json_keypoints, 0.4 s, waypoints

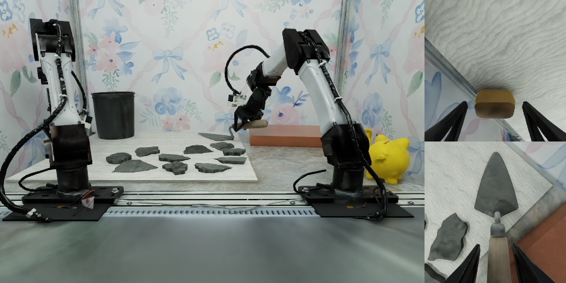R 525 -123 67, 36 39 -85, 73 -68 0, 54. L 369 513 37, 1 0 -100, -53 -85 -1, 88. Camera -598 2 275, 97 -1 -23, -1 -100 0
{"right": {"points": [482.0, -169.1, 169.2, 498.4, -97.3, 67.4, 552.6, -148.0, 67.4]}, "left": {"points": [367.4, 513.1, 157.1, 340.1, 467.4, 36.7, 397.6, 559.1, 37.6]}}

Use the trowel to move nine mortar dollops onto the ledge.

{"right": {"points": [483.5, -168.8, 167.8, 501.4, -97.5, 66.0, 555.1, -148.8, 66.6]}, "left": {"points": [366.7, 514.4, 154.3, 339.9, 468.3, 34.1, 396.5, 560.3, 34.6]}}
